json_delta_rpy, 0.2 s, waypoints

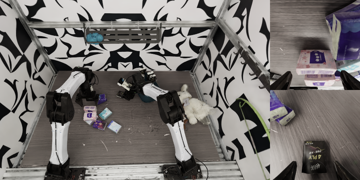R 497 3 43, 29 64 -71, 91 -41 0, 62. L 391 229 66, -26 0 -97, 2 -100 0, 85. Camera -117 -31 879, 61 -4 -79, -4 -100 2

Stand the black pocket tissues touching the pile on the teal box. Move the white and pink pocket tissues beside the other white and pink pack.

{"right": {"position": {"x": 4.1, "y": 6.0, "z": -14.7}, "rotation": {"roll": 0.0, "pitch": -0.1, "yaw": 0.4}}, "left": {"position": {"x": 3.3, "y": -1.8, "z": -22.4}, "rotation": {"roll": -0.2, "pitch": -1.1, "yaw": 0.6}}}
